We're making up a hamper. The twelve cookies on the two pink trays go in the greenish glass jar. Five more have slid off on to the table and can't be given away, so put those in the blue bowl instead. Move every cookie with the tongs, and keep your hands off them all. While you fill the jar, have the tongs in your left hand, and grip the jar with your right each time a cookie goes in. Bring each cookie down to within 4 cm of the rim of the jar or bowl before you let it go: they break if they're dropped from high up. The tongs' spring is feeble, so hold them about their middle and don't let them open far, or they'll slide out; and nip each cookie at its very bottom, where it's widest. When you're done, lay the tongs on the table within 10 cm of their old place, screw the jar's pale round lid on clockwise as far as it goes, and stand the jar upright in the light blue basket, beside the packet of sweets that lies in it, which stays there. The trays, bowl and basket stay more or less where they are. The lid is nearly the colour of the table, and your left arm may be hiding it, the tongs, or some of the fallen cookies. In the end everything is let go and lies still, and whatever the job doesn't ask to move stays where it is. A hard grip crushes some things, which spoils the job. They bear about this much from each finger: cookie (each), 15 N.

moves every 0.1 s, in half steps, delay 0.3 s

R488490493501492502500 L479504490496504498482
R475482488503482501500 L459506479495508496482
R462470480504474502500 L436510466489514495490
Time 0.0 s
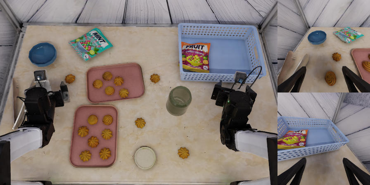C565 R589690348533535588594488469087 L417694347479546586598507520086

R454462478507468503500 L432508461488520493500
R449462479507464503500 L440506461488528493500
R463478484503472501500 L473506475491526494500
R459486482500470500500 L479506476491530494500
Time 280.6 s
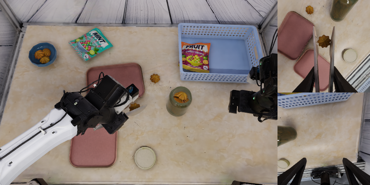C565 R586674317503599515598500481086 L484680312527592527568501427036

L449482528505492494500
L447482529504492492500
L435482540504488492500
L448482531505490494500
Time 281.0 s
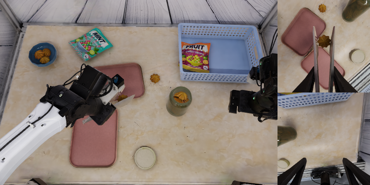C565 R586674317503599515598500481086 L475680318525592529574501433036

L454482532505492494500
L453482537506492491500
L439482549506486491500
L453482542507490493500
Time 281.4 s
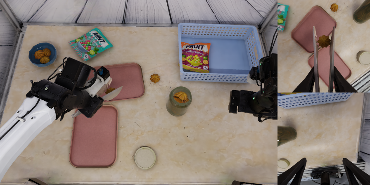C565 R586674317503599515598500481086 L464680324523592532579501439036

L459482547508492494500
L458480553510492493500
L443478566512486492500
L457478554512488492500
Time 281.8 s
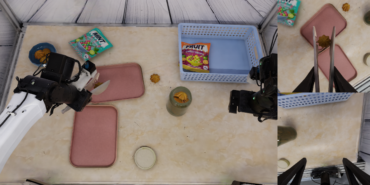C565 R586674317503599515598500481086 L454680329521592533584500446036

L460478554512490492500
L457480558512490492500
L443480568513486491500
L453480556513490494500
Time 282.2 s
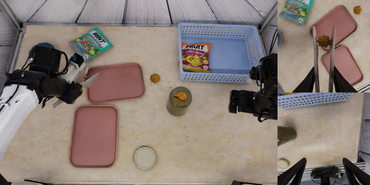C565 R586674317503599515598500481086 L446680335519592536588500453036

L456480557513490494500
L455480562514490495500
L442482571515486494500
L452484557514488495500
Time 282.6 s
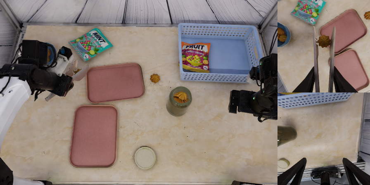C565 R586674317503599515598500481086 L437681342517591538592500461036

L453484556514488495500
L451484563514488495500
L439486573514486495500
L450486561514488495500
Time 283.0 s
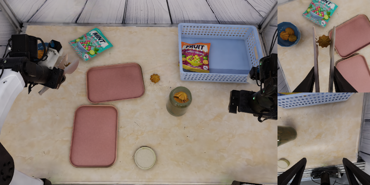C565 R586674317503599515598500481086 L428682349514590541595500468036

L452488557514488495500
L451490560514488495500
L441492569514484495500
L450490561514486495500
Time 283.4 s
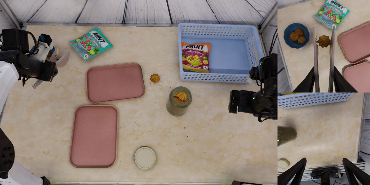C565 R586674317503599515598500481086 L419684357511590543597500475036

L456494552512488497500
L466494545512490497500
L467496547512490497500
L466496543512490497500
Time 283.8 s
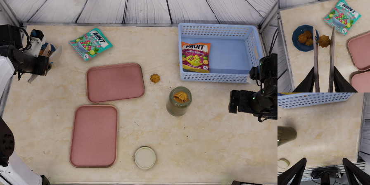C565 R586674317503599515598500481086 L412687363508589545598500482036

L470492538512490497500
L475486534513492498500
L481486532513494498500
L483488531513494498500
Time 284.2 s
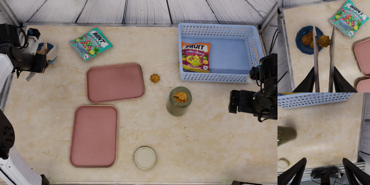C565 R586674317503599515598500481086 L407690367507589546599500486036

L483492528511494498500
L482494527511494498500
L482494527511494498500
L485488525511496498500
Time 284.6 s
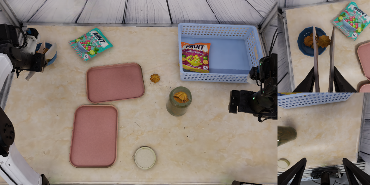C565 R586674317503599515598500481086 L406691369506588547599500488036

L489484522511496498500
L489482520511496498500
L489480520511496498500
L491480518509498499500
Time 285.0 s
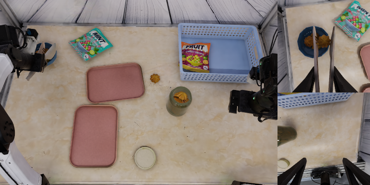C565 R586674317503599515598500481086 L405693370506588547599500489036

L491482518509498499500
L492482517509498499500
L496488512506498498500
L499496506
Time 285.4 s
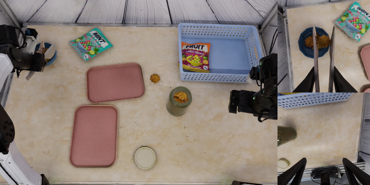C565 R586674317503599515598500481086 L404692371505588548599500489036

hold
hold
hold
hold
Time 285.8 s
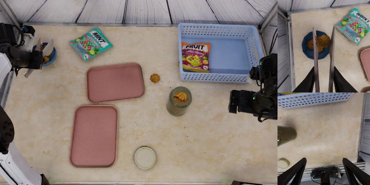C565 R586674317503599515598500481086 L403691373505586551600500490036

hold
L500500500500500500514
hold
hold
L500500500500500500494
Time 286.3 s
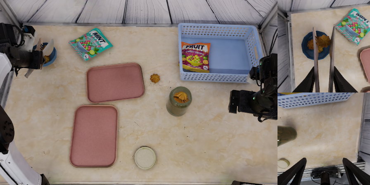C565 R586674317503599515598500481086 L403691373505586551600499490038

L500500500500500500495
L500500500500500500494
L500500500500500500495
hold
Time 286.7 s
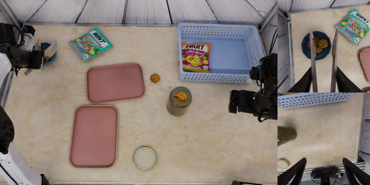C565 R586674317503599515598500481086 L403691373505586551600499490046

hold
hold
hold
hold
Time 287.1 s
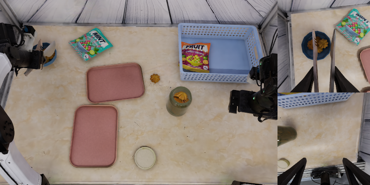C565 R586674317503599515598500481086 L403691373506586551600499490040

L503478498
L506454498
L532446490498506501500
L561448480496510501500
L581458466493512500500
L601458463493514500500
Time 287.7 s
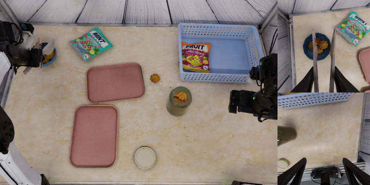C565 R586674317503599515598500481086 L403688374505585552600500490040

L602456462497514502500
L596462459496512505500
L590478455493512505500
L589490453492510506500
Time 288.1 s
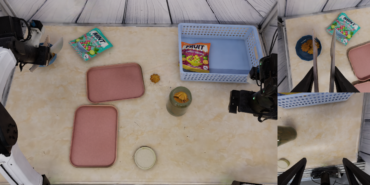C565 R586674317503599515598500481086 L414684373510586550599498484040

L588496452492510506500
L588498452492510506500
L588494455492510506500
L584492457495510506500
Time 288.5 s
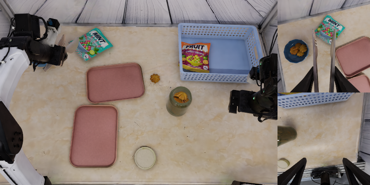C565 R586674317503599515598500481086 L427680371513586549597498477040

L583494455495510506500
L582496456496510508500
L582498456495510506500
L582500456495510506500
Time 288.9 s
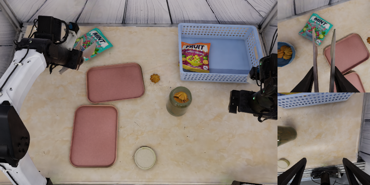C565 R586674317503599515598500481086 L445681367517588545595498468040

L580502457496508508500
L579506460496508508500
L579510463494508509500
L580514467494510509500
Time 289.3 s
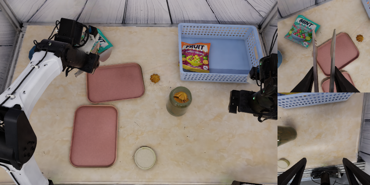C565 R586674317503599515598500481086 L460682363520589542592498461040

L578518473494510509500
L578524473494510509500
L577526471494508509500
L577526471494508509500
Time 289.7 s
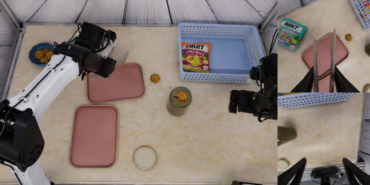C565 R586674317503599515598500481086 L474682359523589540589498454040

L576528473495508511500
L574530474495510511500
L570532474495508511500
L546526478495506511500
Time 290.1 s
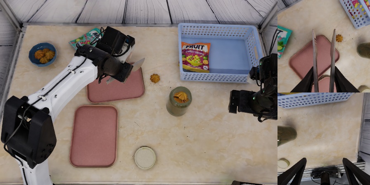C565 R586674317503599515598500481086 L489685357525590536586497448040

L535526481497504509500
L526526482497502509500
L526526485500502510500
L524526486500502510500
